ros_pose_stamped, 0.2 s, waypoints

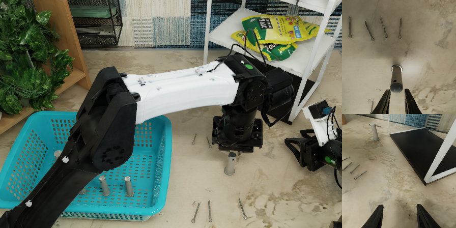R 302 -289 59, 77 47 -43, 52 -86 -1, 50. L 243 -124 85, 17 -5 -99, -12 -99 3, 23. Camera -244 0 713, 69 2 -72, 2 -100 -2
right_pose: {position: {x: 0.3017, y: -0.2888, z: 0.0589}, orientation: {x: -0.815, y: -0.225, z: -0.513, w: 0.147}}
right_gripper: {position: 0.0496}
left_pose: {position: {x: 0.2432, y: -0.1245, z: 0.0854}, orientation: {x: 0.995, y: -0.057, z: 0.084, w: 0.018}}
left_gripper: {position: 0.0232}

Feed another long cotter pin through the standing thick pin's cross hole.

right_pose: {position: {x: 0.2766, y: -0.2402, z: 0.0679}, orientation: {x: -0.764, y: -0.346, z: -0.491, w: 0.236}}
right_gripper: {position: 0.0503}
left_pose: {position: {x: 0.1995, y: -0.1041, z: 0.1117}, orientation: {x: 0.996, y: -0.028, z: 0.072, w: 0.041}}
left_gripper: {position: 0.0216}
